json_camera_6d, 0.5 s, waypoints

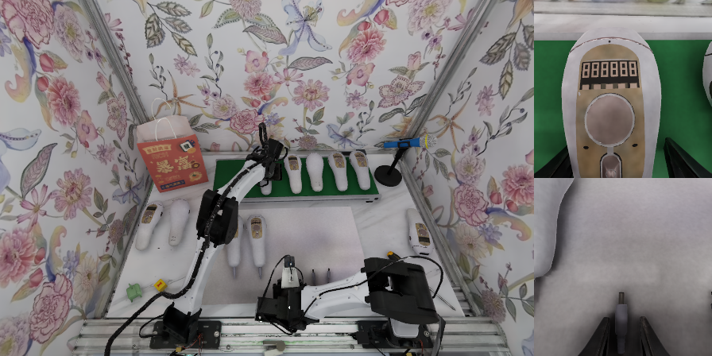R 68 335 841, -1 -11 99, 100 -3 0, 27. L -1 -15 1065, 2 11 99, 100 -3 -1, 74. Camera 875, -1 -64 -76
{"right": {"position": [0.068, 0.335, 0.841], "rotation": [-0.029, -0.993, -0.111, 1.000, -0.030, 0.003], "gripper": 0.027}, "left": {"position": [-0.001, -0.015, 1.065], "rotation": [-0.025, -0.993, 0.112, 1.000, -0.027, -0.014], "gripper": 0.074}}

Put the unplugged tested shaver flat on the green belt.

{"right": {"position": [0.069, 0.321, 0.823], "rotation": [-0.038, -0.993, -0.109, 0.999, -0.037, -0.005], "gripper": 0.028}, "left": {"position": [0.001, -0.017, 1.019], "rotation": [-0.018, -0.993, 0.113, 0.999, -0.022, -0.032], "gripper": 0.074}}
